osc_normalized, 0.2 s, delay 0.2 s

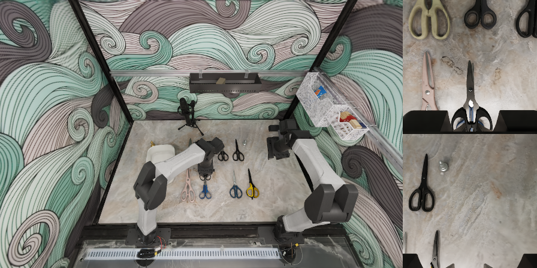R 317 -312 156, 40 0 -92, 1 -100 0, 41. L 252 39 98, 22 1 -98, 4 -100 0, 14. Camera -124 62 878, 65 -1 -76, -1 -100 0

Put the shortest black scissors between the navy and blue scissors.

[0.000, 0.000, 0.000, 0.000, 0.000, 0.000, -0.09, -0.072, -0.136, -0.085, 0.002, -0.001, -0.036, 1.00]
